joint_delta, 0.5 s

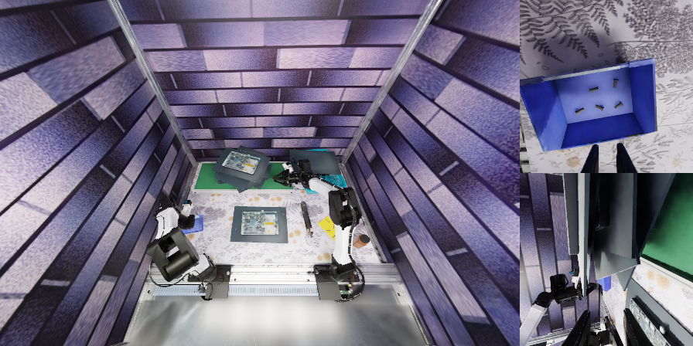R joints 15 121 85 -1 -61 51, 458 -33 166, 16 94 -29, 4 -30 -95, 29. L joints 37 82 52 -55 9 34, 213 437 81, 16 -5 -99, 4 -100 6, 16. Camera -99 47 920, 63 1 -78, 0 -100 -2

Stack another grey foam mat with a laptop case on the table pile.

R502569477890481811501 L499501510504527503501
